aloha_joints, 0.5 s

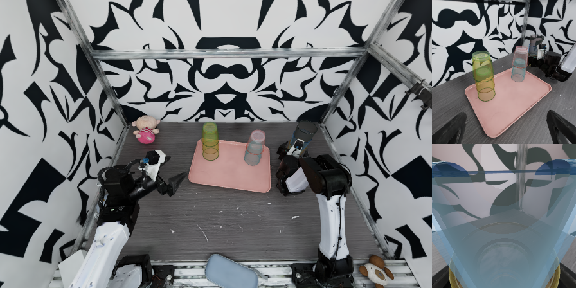R joints 10 136 54 81 43 0, 512 -338 65, 83 -55 -1, -55 -83 1, 89. L joints 4 53 31 8 49 10, 297 198 242, 68 -71 -17, -72 -69 2, 90. Camera -52 64 802, 62 -1 -78, -1 -100 0
[0.062, 0.920, 0.533, 0.141, 0.864, 0.177, 1.00, 0.172, 2.371, 0.939, 1.417, 0.746, -0.001, 0.99]

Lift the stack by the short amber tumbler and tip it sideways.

[0.062, 0.920, 0.533, 0.141, 0.864, 0.177, 1.00, 0.172, 2.369, 0.938, 1.427, 0.747, -0.005, 0.44]
